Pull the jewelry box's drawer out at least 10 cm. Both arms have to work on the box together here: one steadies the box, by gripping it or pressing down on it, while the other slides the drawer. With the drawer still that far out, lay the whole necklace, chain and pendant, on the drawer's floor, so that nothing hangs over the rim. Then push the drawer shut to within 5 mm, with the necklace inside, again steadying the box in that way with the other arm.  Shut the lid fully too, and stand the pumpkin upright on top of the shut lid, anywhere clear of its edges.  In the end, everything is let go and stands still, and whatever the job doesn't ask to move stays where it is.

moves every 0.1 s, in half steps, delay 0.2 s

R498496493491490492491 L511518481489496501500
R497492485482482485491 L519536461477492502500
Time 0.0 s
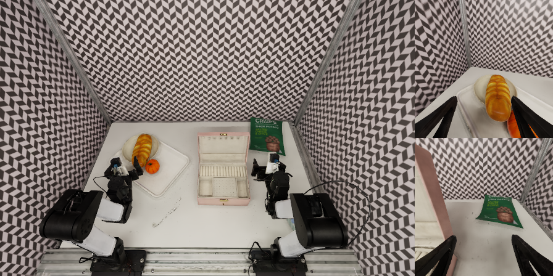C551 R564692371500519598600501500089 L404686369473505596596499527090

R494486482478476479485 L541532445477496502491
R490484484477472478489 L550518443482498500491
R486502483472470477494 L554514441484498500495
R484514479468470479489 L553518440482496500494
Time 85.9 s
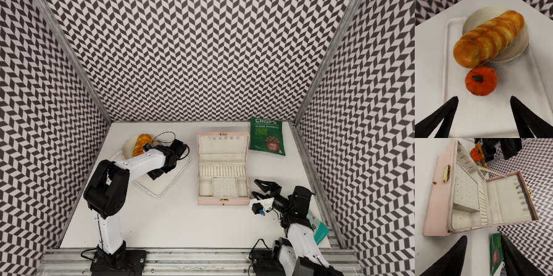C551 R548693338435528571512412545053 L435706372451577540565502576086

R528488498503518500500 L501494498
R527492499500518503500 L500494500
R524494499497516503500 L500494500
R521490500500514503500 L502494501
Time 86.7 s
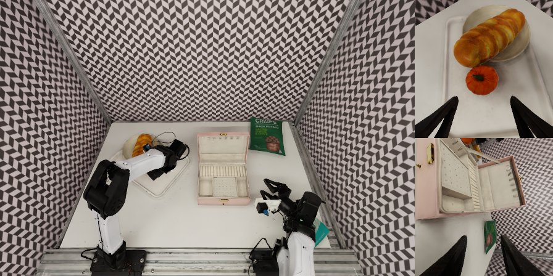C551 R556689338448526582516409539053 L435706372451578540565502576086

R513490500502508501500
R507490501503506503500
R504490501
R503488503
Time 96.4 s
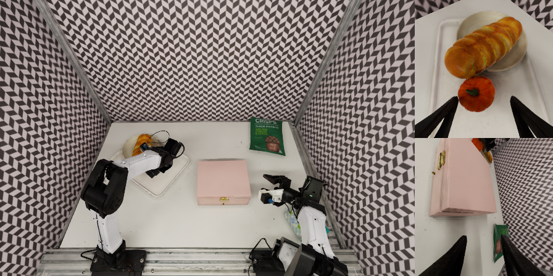C551 R557690341439542567511420560054 L432709378453576546565495576087

L478548495486502504500
L477550494486502504500
L476550491486500504500
L482548490487500503500
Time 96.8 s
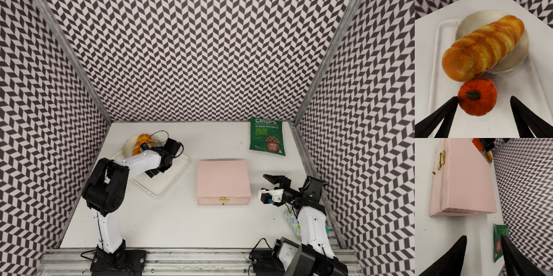C551 R557690341439542567511420560054 L430710378452576545565497576087

L488542490487502503500
L489538491490502502500
L491538489490502502495
L491538489490502502495
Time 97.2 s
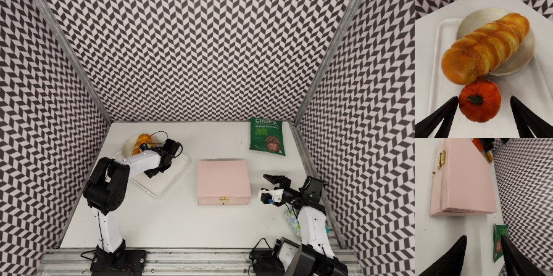C551 R557690341439542567511420559054 L429712378451576543565498576087

L489536488490502502494
L489530491492500501494
L495518496496500499494
L502506501498500499494
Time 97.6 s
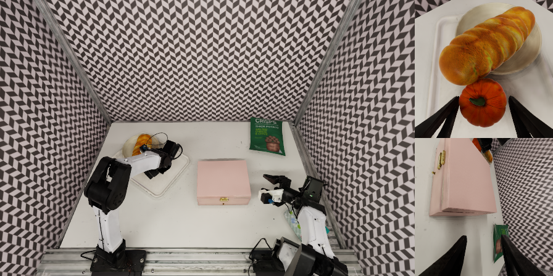C551 R557690341439542567511420559054 L428715377450576542565501576079

L503502500500500497494
L503502500498500499494
L503502500498500499494
L503502500498500499494
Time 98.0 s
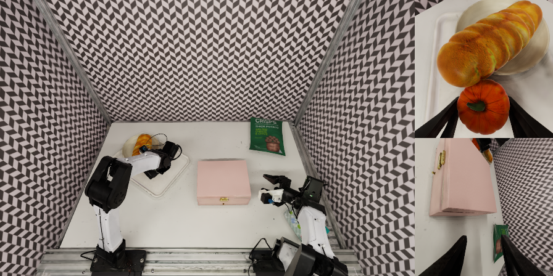C551 R557690341439542567511420559054 L427716377450577541565502576072

L503502500498500499494
L503502500498500499507
hold
hold
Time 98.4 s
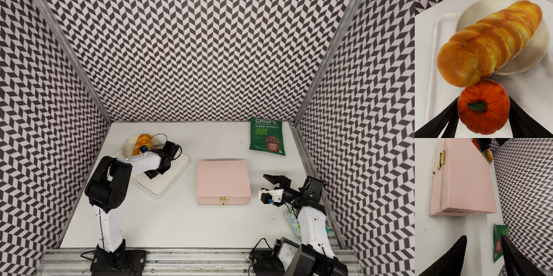C551 R557690341439542567511420559054 L427716377450577541565502576070

hold
hold
hold
hold
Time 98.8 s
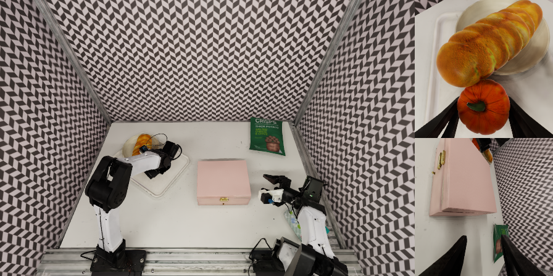C551 R557690341439542567511420559054 L427716377450577540565502576070

L503480484493500502500
L503458469488500505500
L513432469491500505500
L521408475
L544390482506508502500
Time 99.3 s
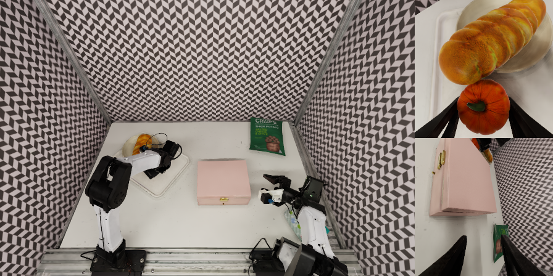C551 R557690341439542567511420559054 L428715375450579536565506575070

L558380481510516501500
L576382472509526502500
L587388468506532502500
L585402470506532502500
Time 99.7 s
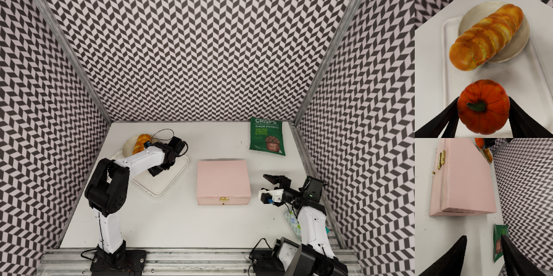C551 R557690341439542567511420559054 L436704373453580538570507571070

L576414472506532502500
L565420476506530502500
L565424479507528504500
L571426481509528502500
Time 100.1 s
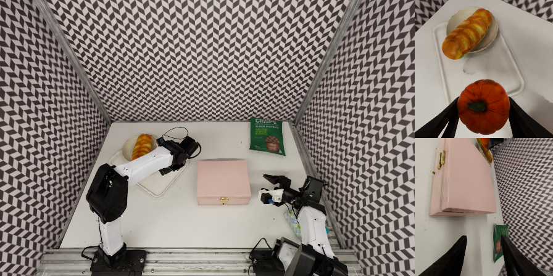C551 R557690341439542567511420559054 L452695369461580546581507558070

L572430479509528502500
L573444478507528504500
L575456476507528504500
L578466479505526504500
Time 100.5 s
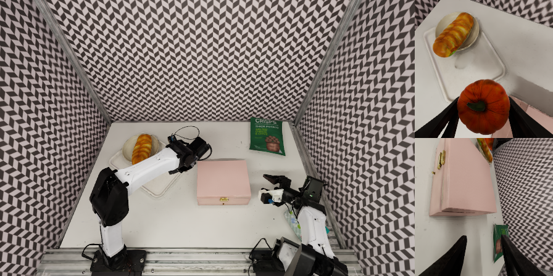C551 R557690341439542567511420559054 L465687366470580552589505545070

L551478486503518505500
L551482486503518505500
L554484482505520507500
L573482478506524505500
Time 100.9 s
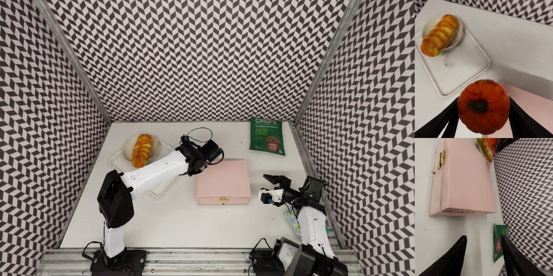C551 R557690341439542567511420559054 L477684363477580555594504533070

L586482475505526504500
L583482476505526504500
L579482477505524504500
L576482478505524504500
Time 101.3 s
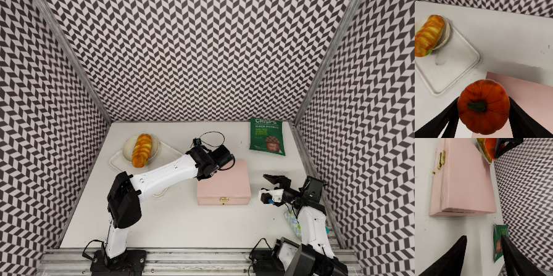C551 R557690341439542567511420559054 L490684359483580557597505522070

L580482479506526502500
L575482482506524502500
L553482487506518502500
L542490491507514504500
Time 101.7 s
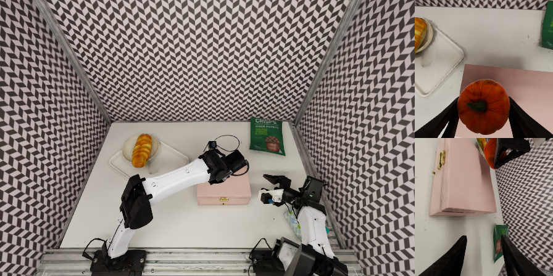C551 R557690341439542567511420559054 L504684355491581559599504509070

L532494493507512504500
L534498494509510502500
L532496496508508499500
L525496498508506499500
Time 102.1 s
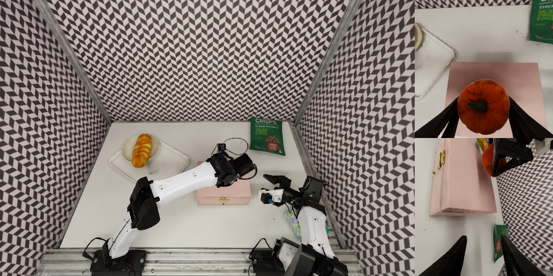C551 R557690341439542567511420559054 L511685353495581559600505502070

L520494501510504498500
L516494503510502498500
L515496504510502498500
L513502503508502499500
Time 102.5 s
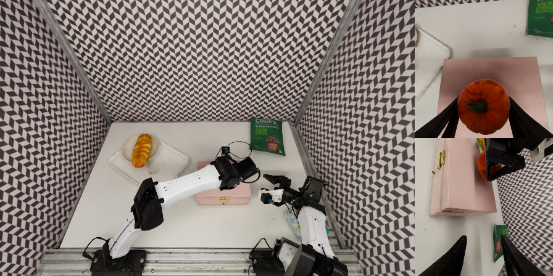C551 R557690341439542567510420559054 L513688352495581558600506500070

L512504502508502499500
L509502502508502499500
L507498501508502499500
L506494502508500499500
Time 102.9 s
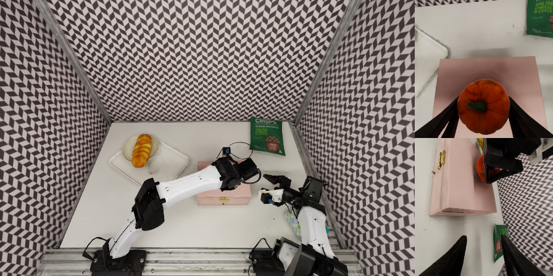C551 R557690341439542567510420559054 L514689352496581559600506499070

L506490502508500499500
L506490502508500499500
L503492503508500499500
L500492506507500501500
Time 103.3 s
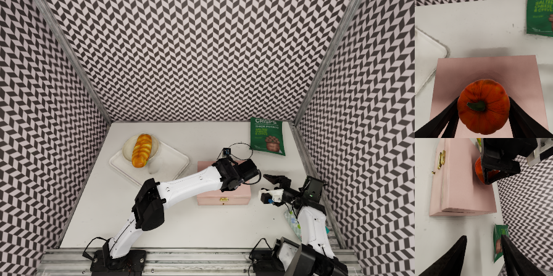C551 R557690341439542567510420559054 L515690352496581559600505499070

L496492507506500502500
L496490505
L496492505
L497494503
